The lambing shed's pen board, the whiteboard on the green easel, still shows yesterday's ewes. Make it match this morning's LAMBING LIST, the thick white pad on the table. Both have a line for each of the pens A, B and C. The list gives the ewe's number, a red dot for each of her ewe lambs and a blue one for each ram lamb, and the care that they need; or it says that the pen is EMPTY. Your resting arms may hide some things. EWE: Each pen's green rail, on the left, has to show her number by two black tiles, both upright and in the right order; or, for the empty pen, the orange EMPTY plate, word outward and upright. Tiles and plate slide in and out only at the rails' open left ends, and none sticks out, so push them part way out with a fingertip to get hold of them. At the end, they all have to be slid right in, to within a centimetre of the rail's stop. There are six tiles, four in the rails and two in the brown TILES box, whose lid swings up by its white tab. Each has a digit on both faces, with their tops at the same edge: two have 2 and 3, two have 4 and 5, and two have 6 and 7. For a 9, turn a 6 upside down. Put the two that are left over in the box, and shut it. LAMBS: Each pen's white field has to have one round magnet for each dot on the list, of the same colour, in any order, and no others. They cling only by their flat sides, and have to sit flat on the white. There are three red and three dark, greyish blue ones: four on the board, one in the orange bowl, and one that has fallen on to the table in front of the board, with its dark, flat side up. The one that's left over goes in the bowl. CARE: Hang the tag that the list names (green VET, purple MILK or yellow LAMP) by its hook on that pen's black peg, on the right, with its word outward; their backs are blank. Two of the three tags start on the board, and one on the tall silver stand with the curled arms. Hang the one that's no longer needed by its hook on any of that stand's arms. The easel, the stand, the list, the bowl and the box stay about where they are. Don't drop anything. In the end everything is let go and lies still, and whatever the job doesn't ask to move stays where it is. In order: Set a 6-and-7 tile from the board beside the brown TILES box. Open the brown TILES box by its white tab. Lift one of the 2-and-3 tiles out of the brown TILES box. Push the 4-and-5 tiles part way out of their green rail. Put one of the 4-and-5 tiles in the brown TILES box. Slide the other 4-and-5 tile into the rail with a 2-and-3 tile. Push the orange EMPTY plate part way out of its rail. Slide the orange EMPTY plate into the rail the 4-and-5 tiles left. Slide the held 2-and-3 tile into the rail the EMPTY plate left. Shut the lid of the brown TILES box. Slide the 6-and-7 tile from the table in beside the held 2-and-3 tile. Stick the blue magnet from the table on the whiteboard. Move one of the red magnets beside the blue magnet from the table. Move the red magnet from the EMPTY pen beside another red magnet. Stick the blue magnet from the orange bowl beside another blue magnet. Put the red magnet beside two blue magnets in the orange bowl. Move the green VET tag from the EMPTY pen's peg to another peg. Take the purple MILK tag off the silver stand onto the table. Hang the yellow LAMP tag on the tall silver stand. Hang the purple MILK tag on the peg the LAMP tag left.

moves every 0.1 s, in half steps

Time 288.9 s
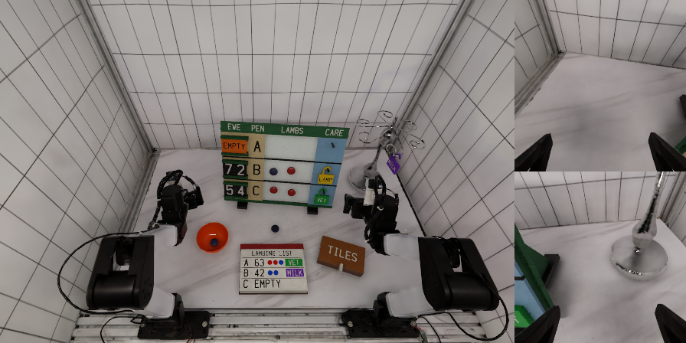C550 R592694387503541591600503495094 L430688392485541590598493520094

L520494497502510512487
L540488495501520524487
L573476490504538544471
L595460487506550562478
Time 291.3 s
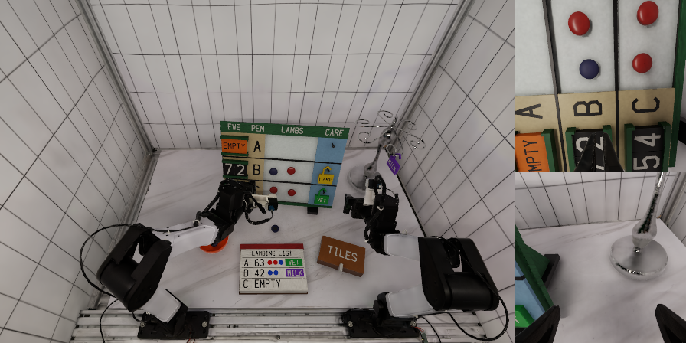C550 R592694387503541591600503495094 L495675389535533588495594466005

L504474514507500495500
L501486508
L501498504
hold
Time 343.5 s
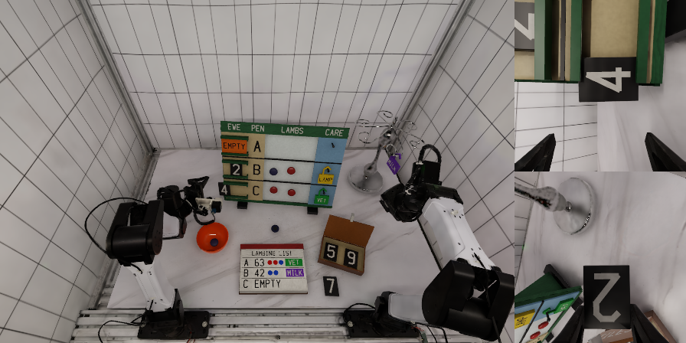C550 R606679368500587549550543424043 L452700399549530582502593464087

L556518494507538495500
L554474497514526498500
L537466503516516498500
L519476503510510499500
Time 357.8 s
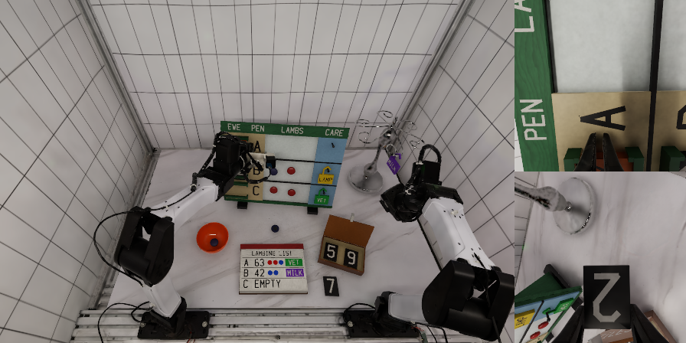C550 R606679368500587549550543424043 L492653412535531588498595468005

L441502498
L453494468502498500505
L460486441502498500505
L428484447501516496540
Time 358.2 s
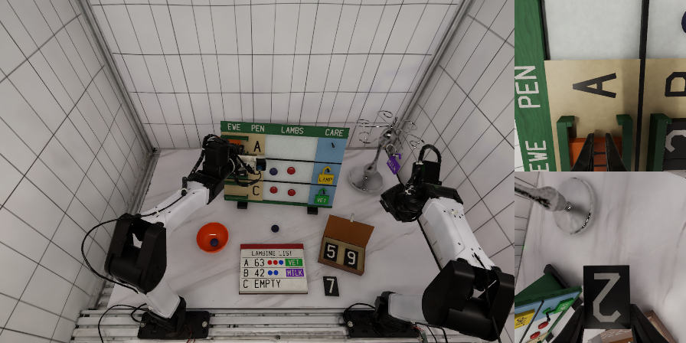C550 R606679368500587549550543424043 L486654410534532589498594467009

L397478470503534490540
L371492489500544486540
L381516488498554486540
L460528489496554488536
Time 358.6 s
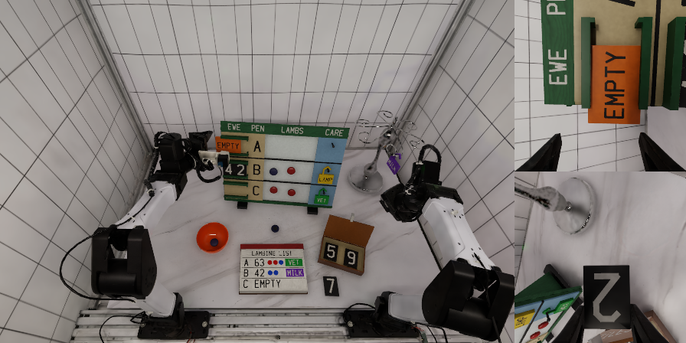C550 R606679368500587549550543424043 L458649410545526585501595470081

L516534502495546491517
L547522504497534494500
L540502498501522496500
L527490492504514497500
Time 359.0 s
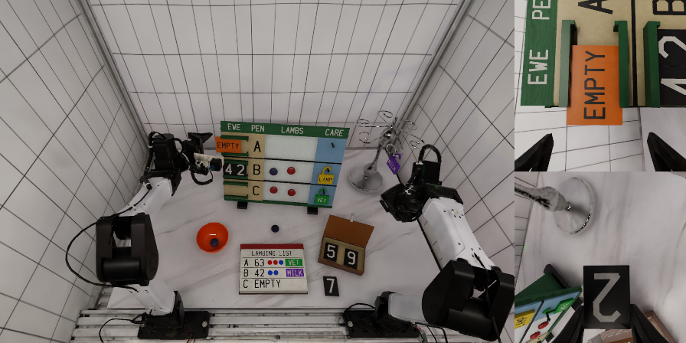C550 R606679368500587549550543424043 L460654411557527577500594467091

L521488493504510497500
L520490495504508499500
L516492496504506499500
L514494498
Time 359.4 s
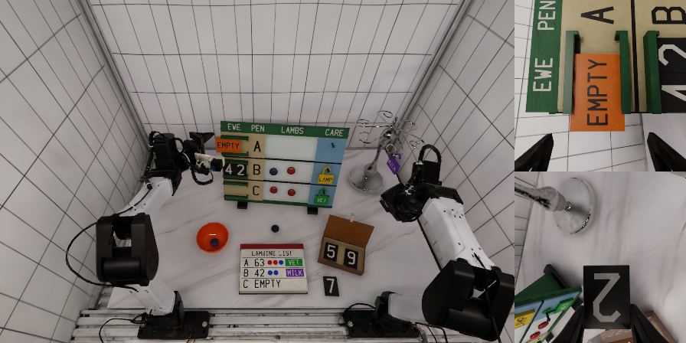C550 R606679368500587549550543424043 L461653411560526576499595468091

L508496499
L510502515
L512510531
L512512529
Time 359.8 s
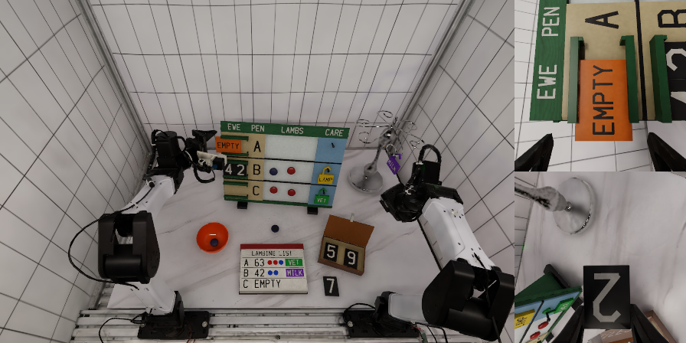C550 R606679368500587549550543424043 L464652413562525575498595470091

L505514520
L495510507
L493504505
L493504505
L493504505498494500500
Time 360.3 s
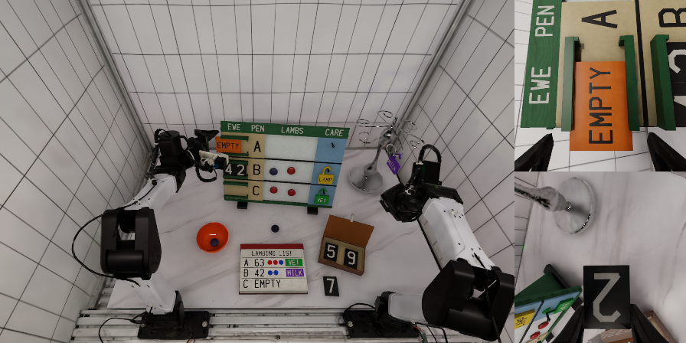C550 R606679368500587549550543424043 L465653414562525574498595470091

L493504505
L495504505
L496504503
L498504500
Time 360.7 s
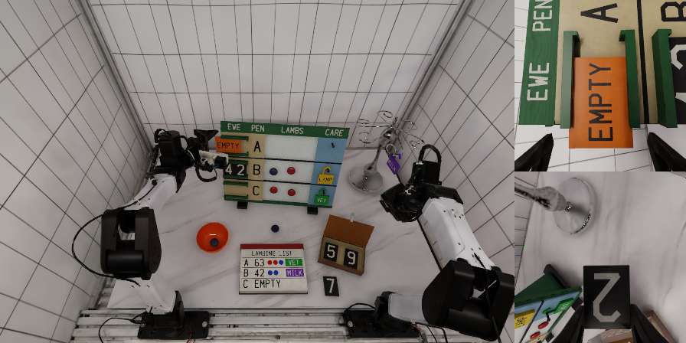C550 R606679368500587549550543424043 L464654414560525576498595470091

hold
hold
hold
L500502500498500498460
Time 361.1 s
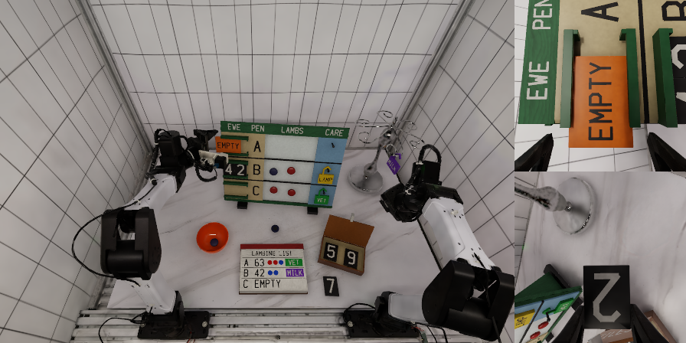C550 R606679368500587549550543424043 L464654415560525576499595469083

L500502500500500498460
L500502500500500500477
L500502500500502500492
L500502500500502500492
L500502500500502500492
L478502501
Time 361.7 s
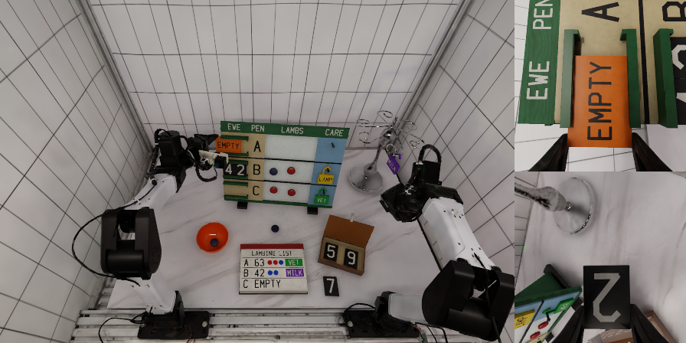C550 R606679368500587549550543424043 L464654415560525576499595469059

L454502502
L428502504
L406502505
L396500504
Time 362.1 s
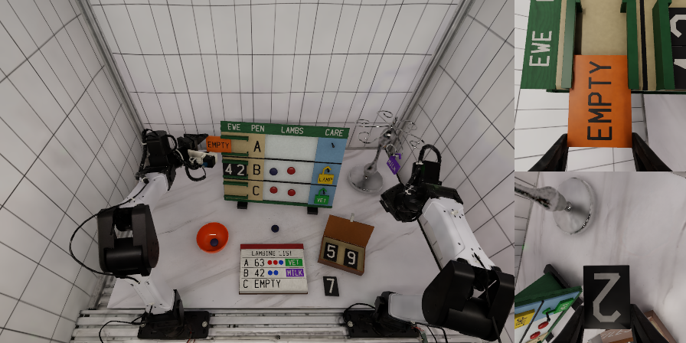C550 R606679368500587549550543424043 L453654416560524576501595469059

L397498500
L410530488
L426560476501506504490
L458610461498510502490
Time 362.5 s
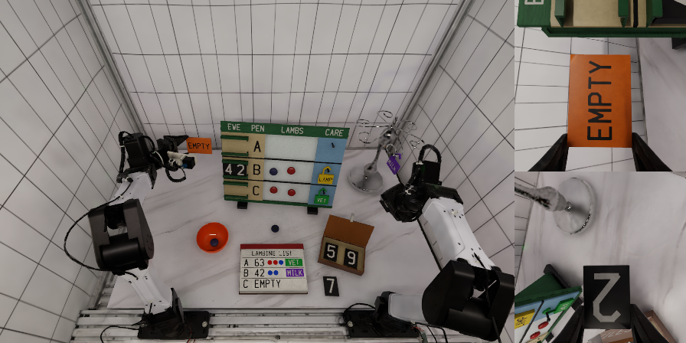C550 R606679368500587549550543424043 L436658416558525578501595469059

L479648452498510500490
L491664449500508502490
L491656449506506503490
L494628454513506506490
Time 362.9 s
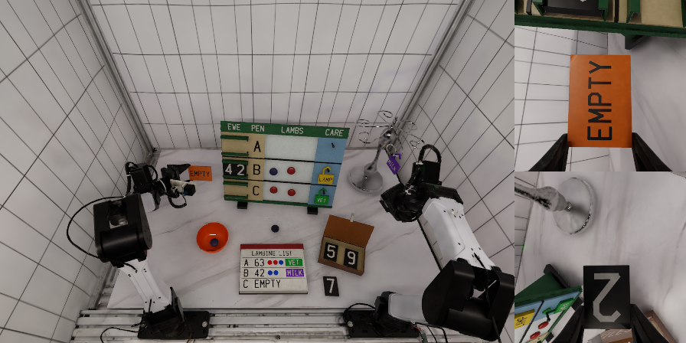C550 R606679368500587549550543424043 L434688407559530575502592462059

L498608458517504508490
L524562470517506508490
L548524479517506508490
L555488490517504506490
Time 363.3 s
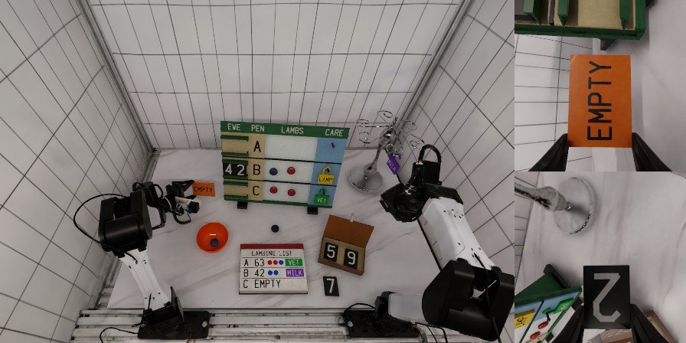C550 R606679368500587549550543424043 L437701402559528575500593465059

L558480496513502504490
L536482497506500501490
L512482498504496501490
L498482498504496501490
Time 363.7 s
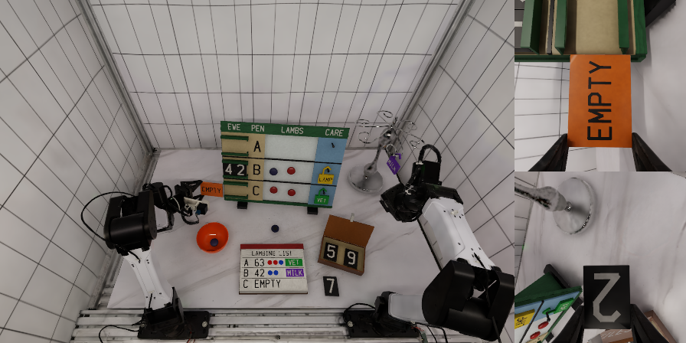C550 R606679368500587549550543424043 L444701402561527575499594467059

L497484496
L499484494
L501484494
L501486494
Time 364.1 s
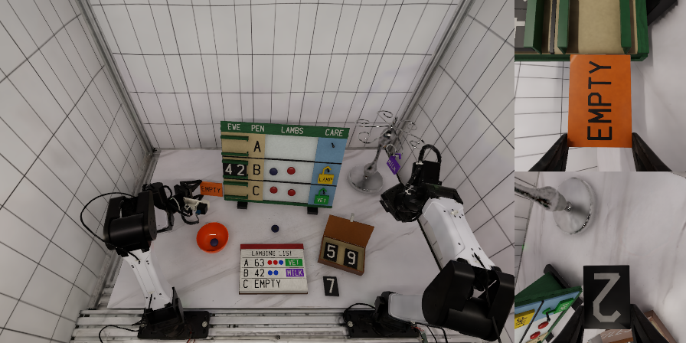C550 R606679368500587549550543424043 L444700402560527575499595467059

L500488498
hold
hold
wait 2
L504502497500496498490
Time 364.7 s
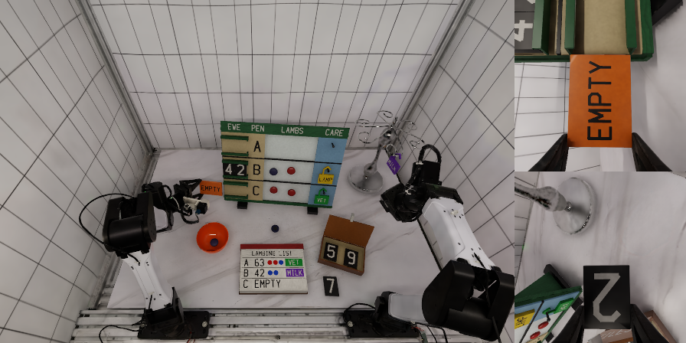C550 R606679368500587549550543424043 L443699401559526576499595468059

L506502497498492498490
L504500497500494498490
L505494503
L503492506
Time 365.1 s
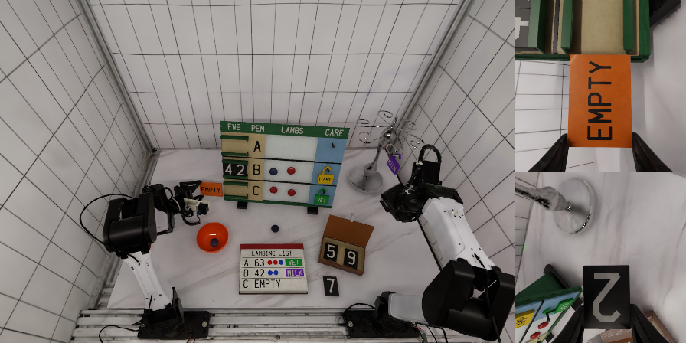C550 R606679368500587549550543424043 L444699401557527577501594467059

L503494504
L503494504
L504496501
hold
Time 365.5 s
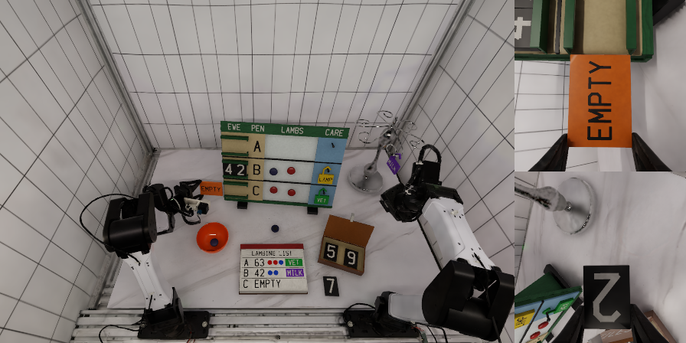C550 R606679368500587549550543424043 L444699401557526578501595468059

hold
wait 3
L506500499
L514500498
L526500496
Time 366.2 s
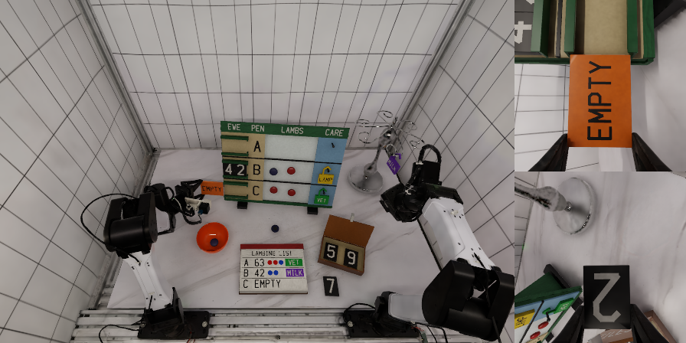C550 R606679368500587549550543424043 L445699401557526578500595468059

L533500493
L548500493
L562500494
L562500494
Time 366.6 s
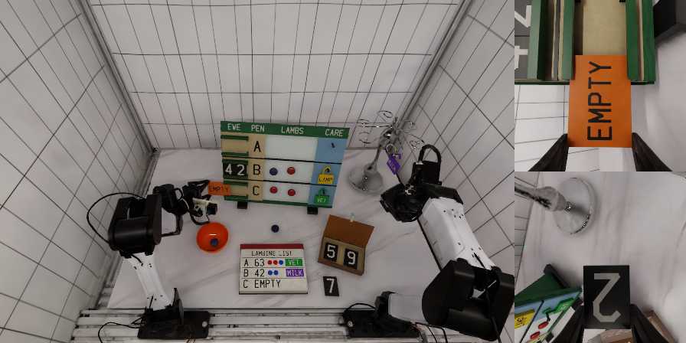C550 R606679368500587549550543424043 L451699401557526578499595469059

L554500495
L530500496
L512500498
hold
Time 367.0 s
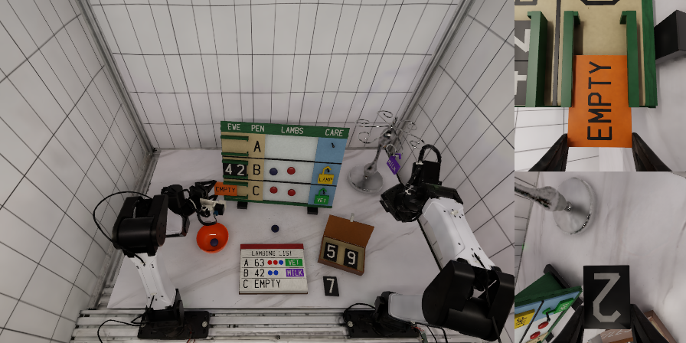C550 R606679368500587549550543424043 L458699400557526578499595469059

hold
hold
L502500498498500498524
L502500498498500498524
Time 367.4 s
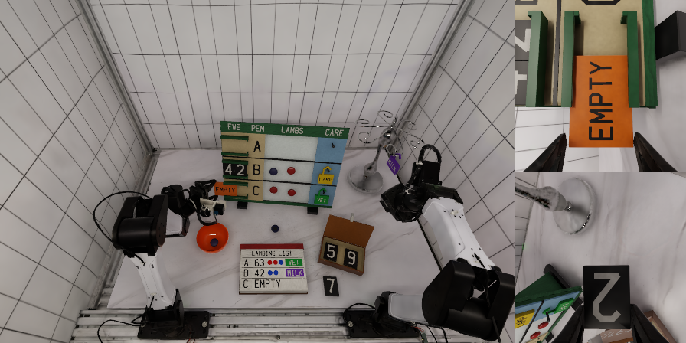C550 R606679368500587549550543424043 L458699400557526578500595468064

L502500498500500500517
L500504498
L500506498
L500506500
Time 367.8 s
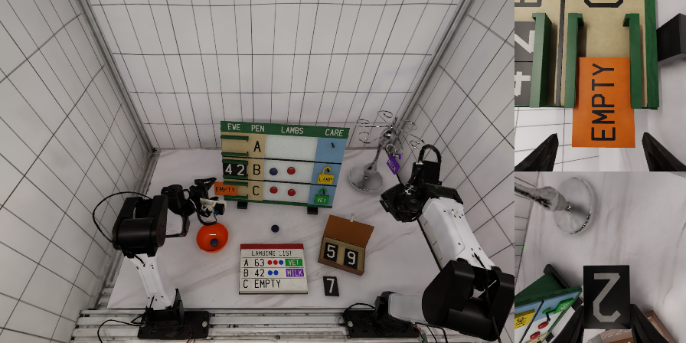C550 R606679368500587549550543424043 L458698400557526578500595468081

L479506507
L458508516
L454510516500500502489
L452512519498502502489
L471518510496504501460
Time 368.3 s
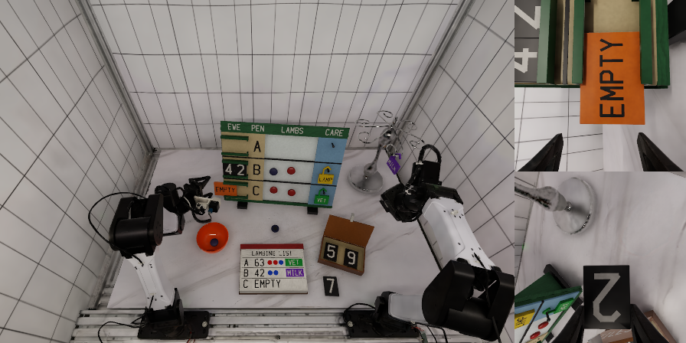C550 R606679368500587549550543424043 L452697402556524580501596471064

L484522504494506501460
L492522503494506501464
L496522503494504501484
L512520502494504501493
